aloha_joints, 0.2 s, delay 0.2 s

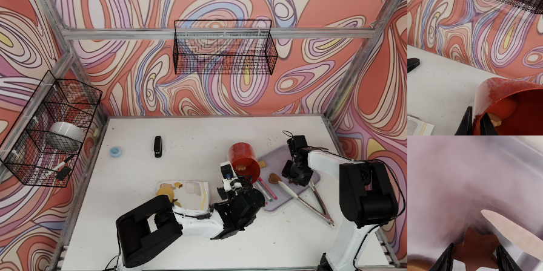R joints 5 109 65 -35 9 37, 373 -300 17, 21 -14 -97, -55 -83 0, 50. L joints -66 108 57 33 -73 -33, 317 -17 193, 99 13 -9, 15 -95 28, 11. Camera -109 71 890, 64 0 -77, -1 -100 -1
[-1.152, 1.877, 1.000, 0.583, -1.270, -0.573, 0.12, 0.082, 1.899, 1.137, -0.609, 0.161, 0.647, 0.54]

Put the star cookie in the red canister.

[-1.152, 1.877, 1.000, 0.583, -1.270, -0.573, 0.00, 0.089, 1.812, 1.257, -0.817, 0.159, 0.655, 0.45]
